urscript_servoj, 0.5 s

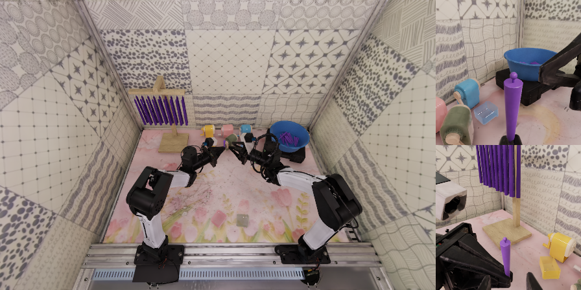R joints 26 97 53 41 -31 -2, 401 -12 238, 54 84 -5, 84 -54 0, 27. L joints -23 106 49 56 34 1, 420 34 194, 56 -83 -1, -83 -56 2, 4. Camera -119 61 881, 63 0 -77, 0 -100 0
servoj([0.4524, 1.6914, 0.9264, 0.7213, -0.5479, -0.0309]) # right
rq_move(180) # right
servoj([-0.3961, 1.8548, 0.8612, 0.9724, 0.5878, 0.0152]) # left
rq_move(245) # left

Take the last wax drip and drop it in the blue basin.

servoj([0.4637, 1.6853, 0.9253, 0.7492, -0.5328, -0.0123]) # right
rq_move(179) # right
servoj([-0.4094, 1.8576, 0.8753, 0.9476, 0.5851, 0.0217]) # left
rq_move(255) # left
